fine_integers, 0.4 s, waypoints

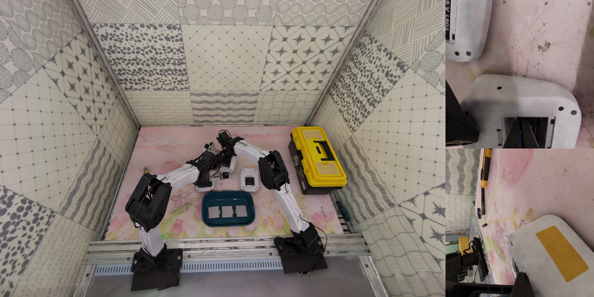R 391 87 64, -28 79 -55, 36 -44 -82, 0. L 340 87 50, 33 -11 -94, -94 3 -34, 5. Camera -110 63 902, 60 -7 -80, -9 -100 2
39098,8712,6393,-20722,-5711,831,0,33961,8663,5015,-20226,21303,-4744,503

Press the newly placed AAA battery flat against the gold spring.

39167,8413,5524,-21029,-5665,822,0,33144,9141,1812,-20365,21684,-3527,432
